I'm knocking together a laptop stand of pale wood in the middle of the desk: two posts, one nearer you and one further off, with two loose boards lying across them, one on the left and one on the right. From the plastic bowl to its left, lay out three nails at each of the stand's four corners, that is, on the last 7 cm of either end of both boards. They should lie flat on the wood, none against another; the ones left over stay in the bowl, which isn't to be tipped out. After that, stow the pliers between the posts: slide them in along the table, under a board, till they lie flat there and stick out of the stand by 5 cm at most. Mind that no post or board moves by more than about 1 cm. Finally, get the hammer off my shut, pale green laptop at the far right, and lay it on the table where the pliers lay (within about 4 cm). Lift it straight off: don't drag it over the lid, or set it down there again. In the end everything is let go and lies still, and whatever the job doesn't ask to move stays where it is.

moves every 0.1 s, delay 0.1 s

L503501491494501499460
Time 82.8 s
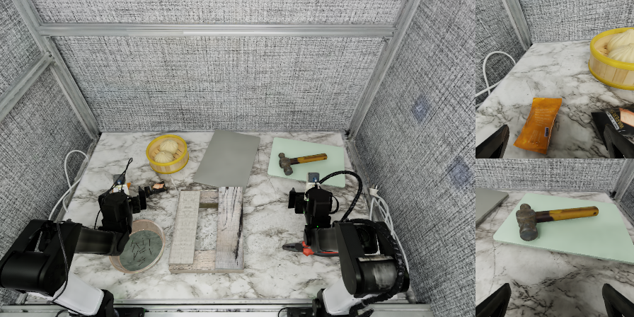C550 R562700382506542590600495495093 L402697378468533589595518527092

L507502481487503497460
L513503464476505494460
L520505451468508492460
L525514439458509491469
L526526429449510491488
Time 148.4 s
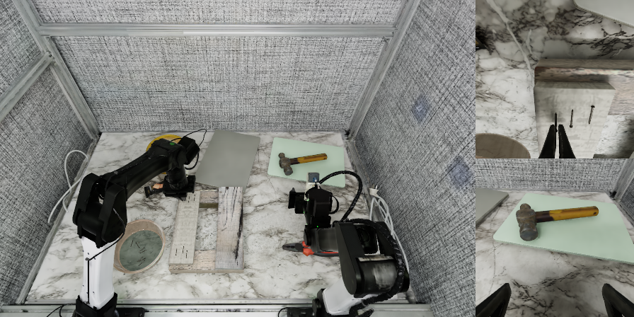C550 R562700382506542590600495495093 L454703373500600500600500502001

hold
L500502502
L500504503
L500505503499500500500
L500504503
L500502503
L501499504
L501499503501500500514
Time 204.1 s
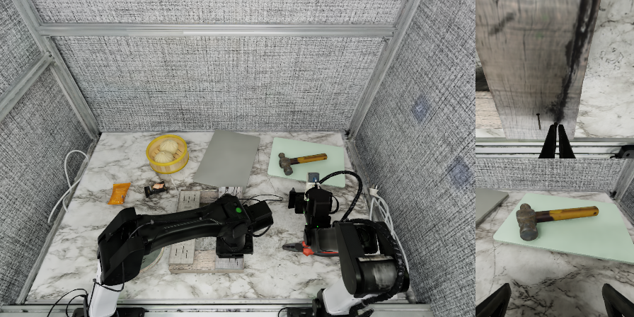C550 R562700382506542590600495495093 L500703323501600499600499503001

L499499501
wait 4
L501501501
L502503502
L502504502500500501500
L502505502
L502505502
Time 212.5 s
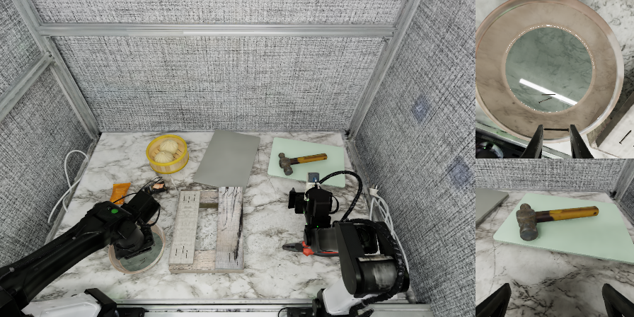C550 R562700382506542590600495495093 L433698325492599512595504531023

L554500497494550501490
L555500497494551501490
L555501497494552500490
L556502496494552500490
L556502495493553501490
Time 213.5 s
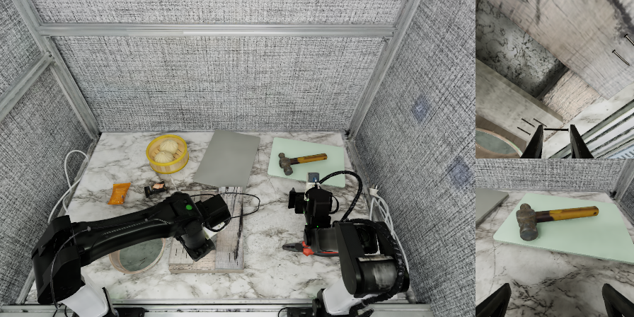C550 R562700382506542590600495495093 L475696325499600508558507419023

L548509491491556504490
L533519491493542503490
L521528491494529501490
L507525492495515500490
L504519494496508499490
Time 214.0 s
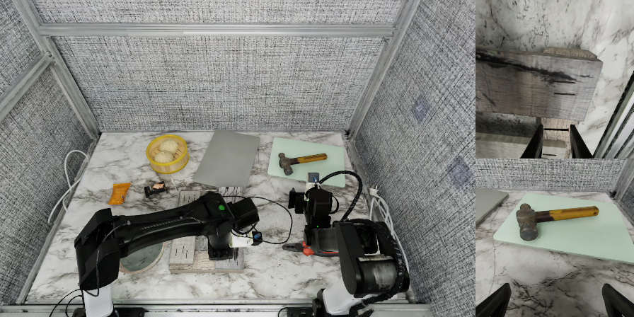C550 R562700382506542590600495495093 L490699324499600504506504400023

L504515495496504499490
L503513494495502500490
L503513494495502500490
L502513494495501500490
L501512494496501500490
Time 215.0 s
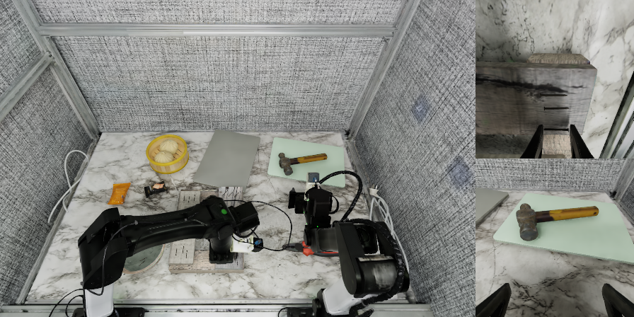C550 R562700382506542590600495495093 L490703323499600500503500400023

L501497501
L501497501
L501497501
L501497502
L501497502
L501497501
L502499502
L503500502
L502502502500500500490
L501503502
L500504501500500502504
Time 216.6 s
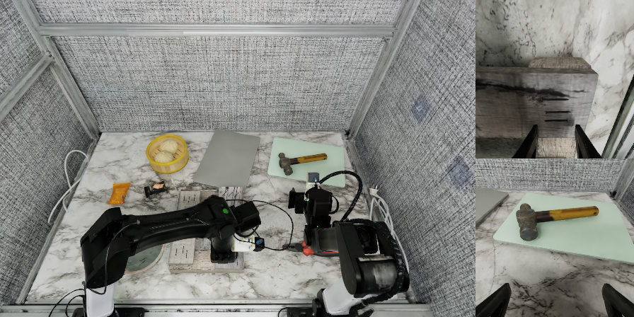C550 R562700382506543590600495496088 L492703323500600500502500400032

R514494466482470484487 L498495500
R512498457476461480500 L497484500
R505508451470454479500 L482474503501489500500
R498516445466450479500 L465470505501479499500
R495523438464448480500 L443473507502466497500
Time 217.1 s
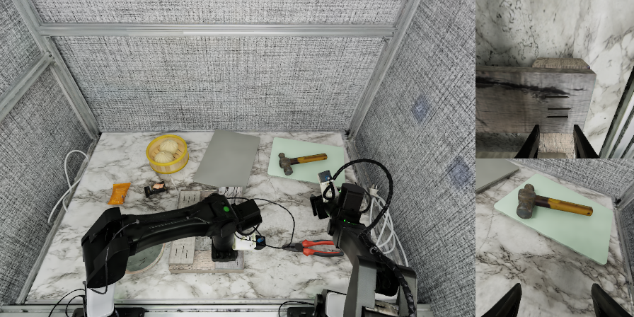C550 R574693373493558581593475526071 L491701323500600500505500400030

R494524433463447480500 L429474511504457495500
R495525431463447481500 L425478512505452494500
R496526429463448482500 L429482513506451493500
R498525427464449482500 L432485514506451493500
R503523427464450481500 L432487514506451493500
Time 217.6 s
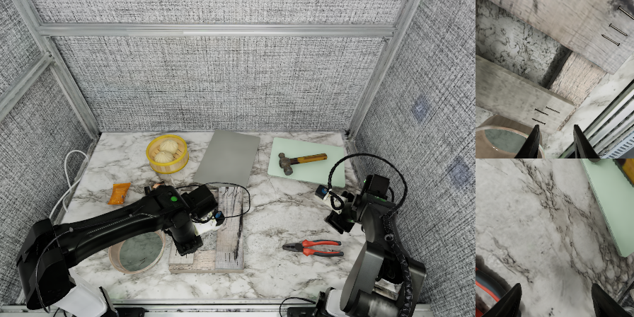C550 R578698356480588544554472579071 L464692327504600505555502416030

R506520432467455482500 L434487514506452494500
R508517438469459483500 L435489512506454495500
R505511453477471489500 L447492508505463496500
R501506467483482495500 L456495504503470498500
R497502478488490499500 L474498500501482499500
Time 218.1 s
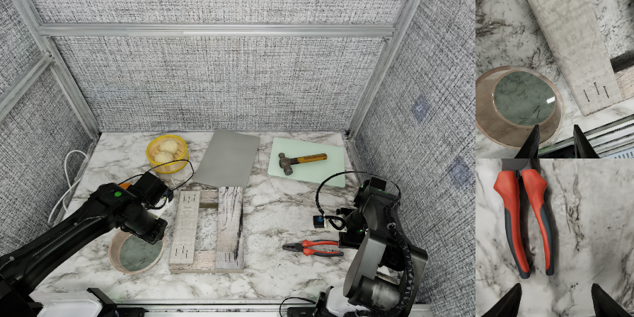C550 R583704340491599509509491599071 L441687333507599515592500460030

R495501483491494501500 L485500498501490500500
R494500485492496502500 L492502496500495501500
R493500486493497503500 L493502496501497501500
R493500488493498503500 L493501497
R494500490495498503500 L493501497
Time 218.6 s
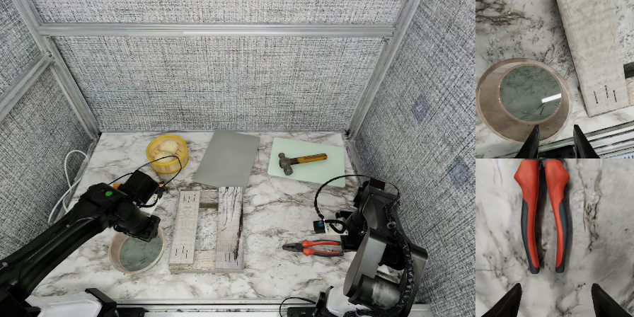C550 R583705336492600503502497600071 L437687333506599516595499469030

R496500494497499502500 L495500498
R498499496 L496500500
L498500500
hold
hold
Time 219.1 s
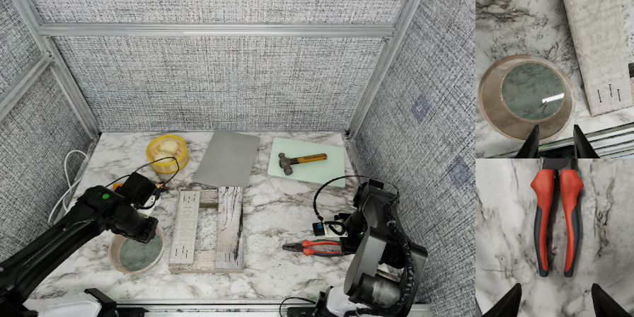C550 R582704335490600499501501600071 L436686332505598518596500471030

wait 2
R504508502501501498500
R508517502501500497500
R510524502501500496500
R510530500500500496500
R508529500500500497500
R507527501501500497500
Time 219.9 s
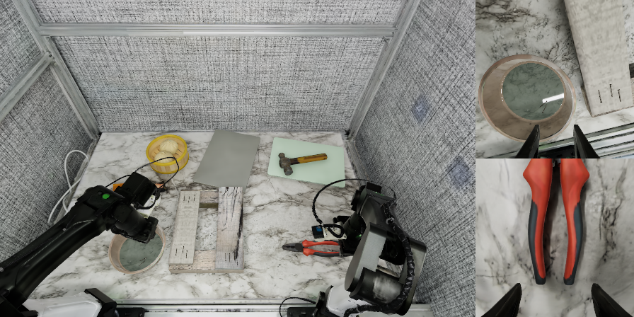C550 R583711335492600499500501600071 L435686333505598518596500471030

R506519502501500497495
R505513501501501498495
R504508501500501498494
R503507498500501499494
R502507497499501499494
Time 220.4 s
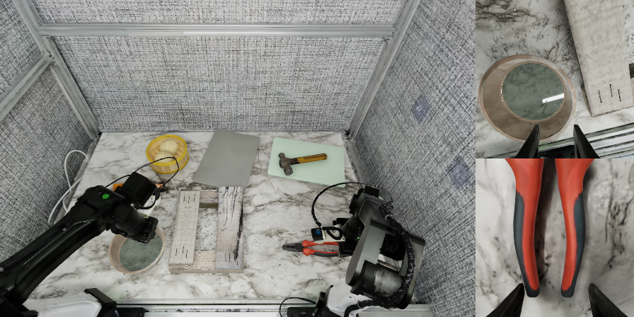C550 R584714336494600501500499600064 L435686333505598518596500471030

R501506496499501499494
R501505497499501500494
R501503498499501500494
R501502499499500500494
R500501500500500500494
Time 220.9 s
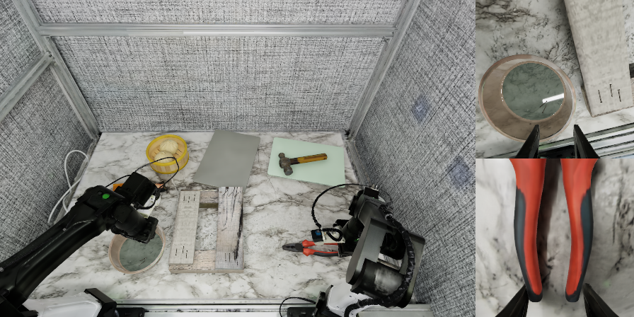C550 R585716335494600500500500600053 L435686333505598518596500471030

R500500500500500500494
R500500500500500500494
R500500500500500500495
R500500500500500500495
R495496503500500501507
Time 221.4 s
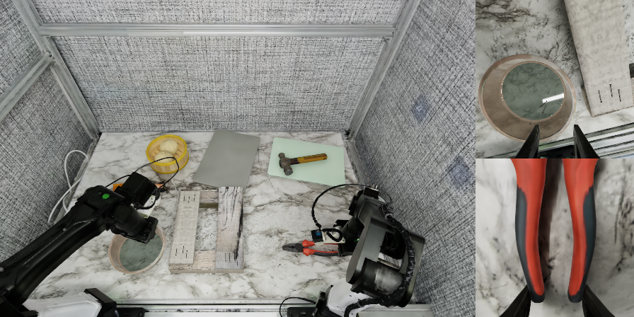C550 R585716335494600500501500600050 L435686333505598518596500471030

R489493505500500502500
R479492510500500504500
R469491516500500506500
R458491521501500509500
R451492523500501512500
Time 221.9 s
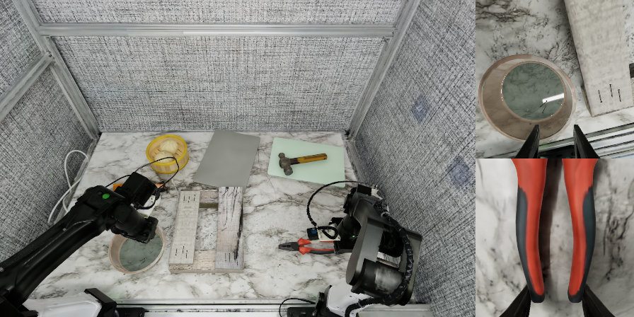C550 R580715338494600499498501600050 L435686333505598518596500471030

R447493524500502514500
R445493526500503515500
R444493525501504515500
R443492525501504515500
R441492523501504515500
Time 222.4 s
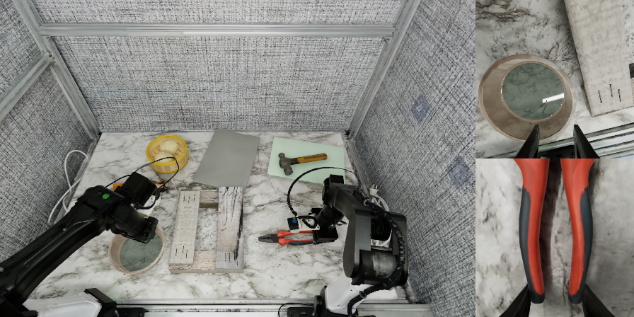C550 R562715346484599498495502600050 L435686332505598518596500471030

R441492523501504515500
R440493520502504512500
R441493517502504510500
R440493513502504508500
R441493511501504507500
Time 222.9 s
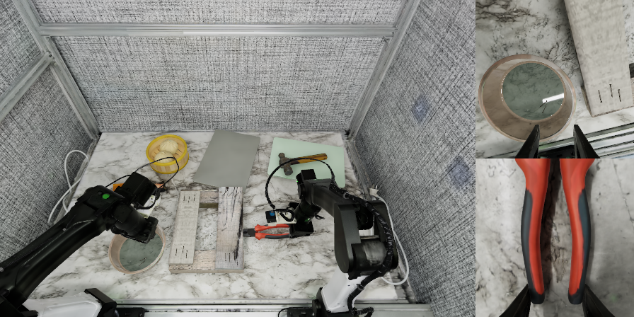C550 R542716350477597497494501600050 L435686332505598518596500471030

R442494510501504507500
R442494509501505506500
R444494508502505506500
R445494508502504506500
R454495509502504506500
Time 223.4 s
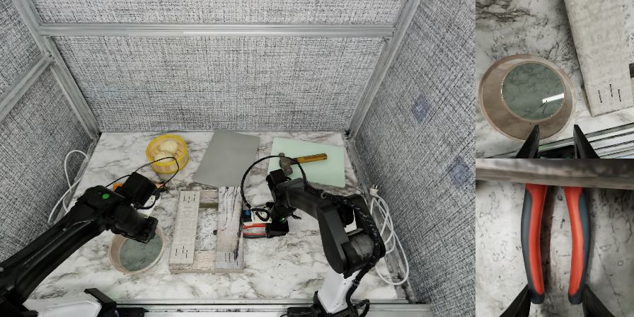C550 R523716350476597497495501600050 L435686332505598518596500471030

R462495509501504505500
R468496509501504505500
R470497508501503505500
R476497507502502505500
R481496506502501505500
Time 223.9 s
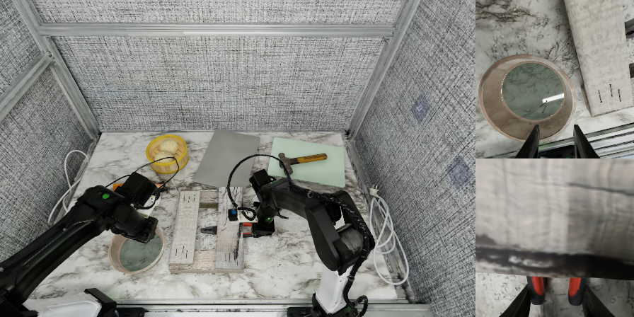C550 R516716351475597498498502600050 L435686332505598518596500471030

R485496505501500504500
R486496505501500504500
R486496505501500504500
R486496505502500504500
R487496505502499504500
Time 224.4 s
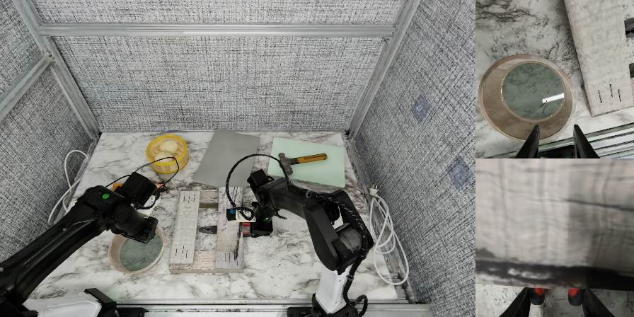C550 R514716351475597498499502600050 L435686332505598518596500471030

R490497504501499504500
R494497504501500503500
R496497503
R498497502
R499497502
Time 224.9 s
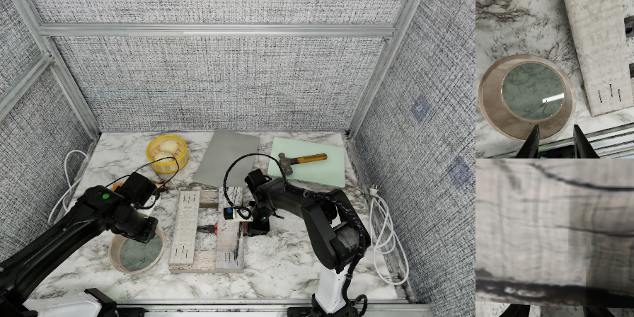C550 R512716351473596498498501600050 L435686332505598518596500471030

R500497501
R500497501
R500498501
R500498501
R500498501
R500498501
R500498501
R500498501
R500498501
R500498501
R500498501501500501514
R500498501501500500513
R501499500500500500508
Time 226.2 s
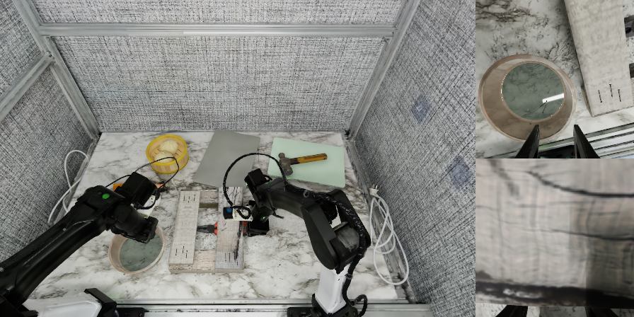C550 R510715353470595501498499600062 L435686332505598518596500471030

R504502496
R512495495
R519487495
R530474498
R539465501
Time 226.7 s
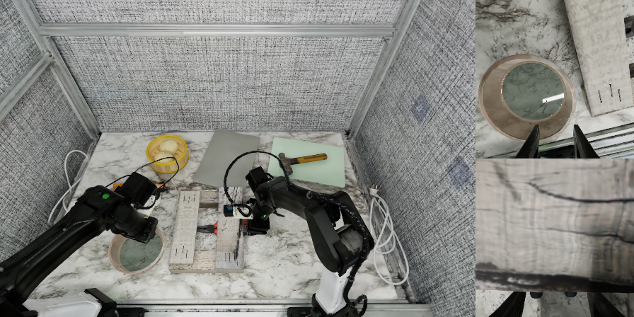C550 R513711353470595501500498600062 L435686332505598518596500471030

R546466515501497496500
R549472524502495493500
R549483538504493489500
R551493548505492486500
R552504554505492484500
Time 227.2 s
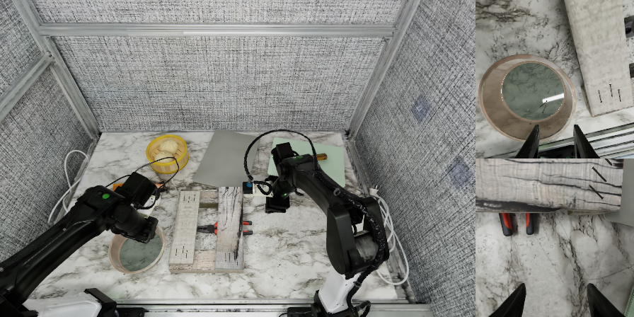C550 R528694370472595514500486599062 L435686332505598518596500471030

R554508557504492483500
R554506558505493483500
R554504561506493483500
R553505560506493483500
R554506560506493483500
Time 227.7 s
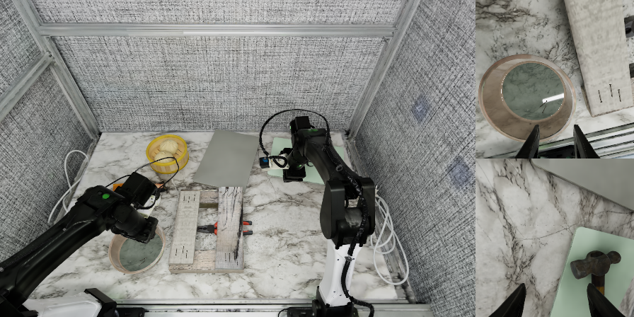C550 R546690399485595528493471595062 L435686332505598518596500471030

R550516556505494484480
R546524552504494484480
R533537535502495486489
R522545523500496488500
R514539509498497490500
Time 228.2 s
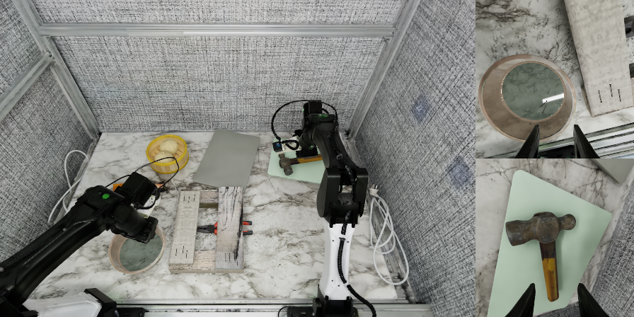C550 R559692419495592538485461591043 L435686332505598518596500471030

R511531505498498493500
R509526501497499494500
R508525499496499495500
R508524498495500495500
R508524497495500495500
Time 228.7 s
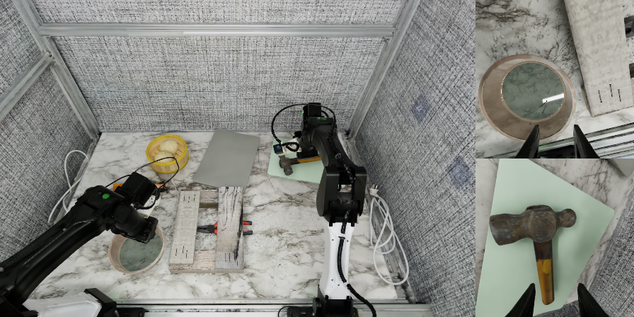C550 R560694421497591541482459590043 L435686332505598518596500471030

R507523496495500496500
R505518496496500497500
R503508498
hold
R501497501
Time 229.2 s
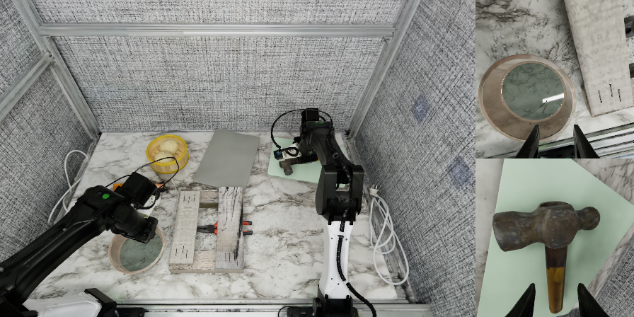C550 R562701420501593536481464591043 L435686332505598518596500471030

R500497501
R500498500
R500497500
R500498500
R500498500
R499498500
R499498500
R499498500
R501506504
R501515508
R502522512
R501529513
R500527512
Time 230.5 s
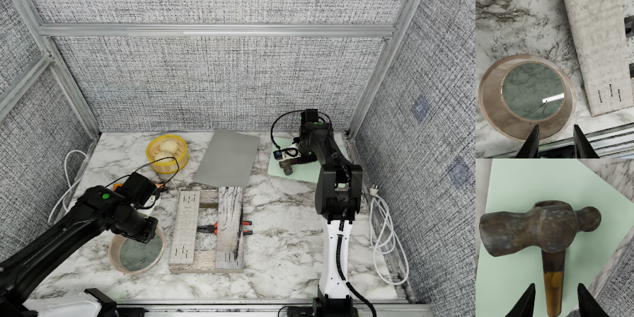C550 R562704421501593537480464591043 L435686332505598518596500471030

R500519512
R500508511
R500502509
R500500507
R500500505
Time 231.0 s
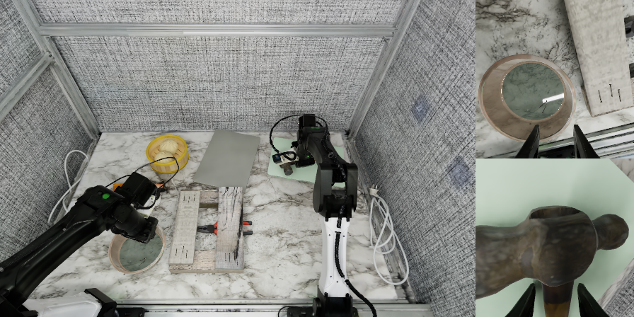C550 R562710423501593536480465592043 L435686332505598518596500471030

R500500505
R500501504
R500501503
R500503501
R500502500
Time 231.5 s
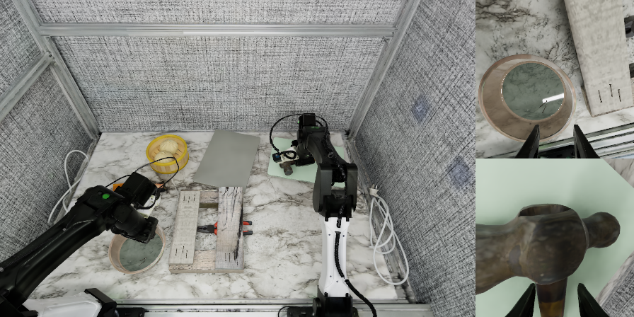C550 R562710424501593537480464591043 L435686332505598518596500471030

hold
hold
hold
hold
R499499500500499500460
R500499500500499500460
